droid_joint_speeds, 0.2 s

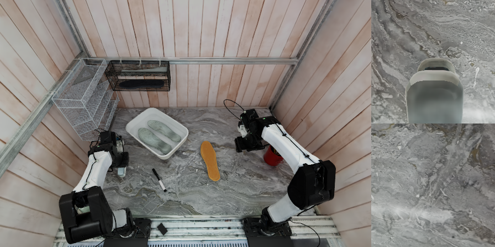R joints 13 92 79 -69 3 6, 311 -242 160, 15 0 -99, 12 -99 1, 67. L joints 13 76 52 -47 1 8, 273 366 109, 31 6 -95, 9 -99 -3, 28. Camera -122 49 892, 64 0 -77, -1 -100 0

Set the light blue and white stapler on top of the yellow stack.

[-0.09, -0.02, 0.04, -0.05, -0.04, -0.11, 0.30, -0.34, 0.00, 0.05, -0.07, -0.02, -0.11, 1.00]
